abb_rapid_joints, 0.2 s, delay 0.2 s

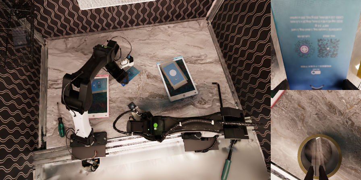R joints 86 90 60 -42 21 47, 85 20 93, 38 25 -89, 58 -82 1, 10. L joints -22 118 92 -69 26 31, 318 97 77, -24 -38 -90, -73 -53 42, 75. Camera -25 36 918, 31 -1 -95, -7 -100 -2
T_ROB_R: MoveAbsJ [86.3,90.1,59.6,-42.0,21.0,46.8], vmax, fine, tool0;
T_ROB_R: g_MoveTo 9.6;
T_ROB_L: MoveAbsJ [-22.1,117.7,91.8,-68.5,26.4,31.0], vmax, fine, tool0;
T_ROB_L: g_MoveTo 75.1;

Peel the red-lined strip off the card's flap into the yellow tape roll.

T_ROB_R: g_MoveTo 22.3;
T_ROB_L: g_MoveTo 61.8;
